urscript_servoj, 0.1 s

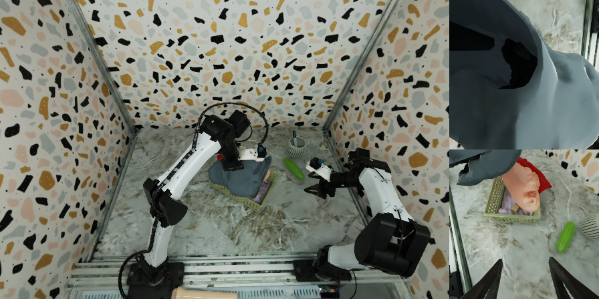R joints -21 80 65 -68 -44 -79, 274 -283 177, 32 62 -72, 88 -47 -1, 70. L joints -41 119 137 -91 10 48, 303 -2 252, 9 -33 -94, -100 0 -10, 4. Camera -125 62 875, 64 -2 -77, -2 -100 0
servoj([-0.3660, 1.3996, 1.1339, -1.1892, -0.7669, -1.3803]) # right
rq_move(66) # right
servoj([-0.7223, 2.0754, 2.3953, -1.5952, 0.1738, 0.8342]) # left
rq_move(243) # left

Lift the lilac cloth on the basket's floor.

servoj([-0.7059, 2.0042, 2.4152, -1.5814, 0.1949, 0.8641]) # left
rq_move(255) # left
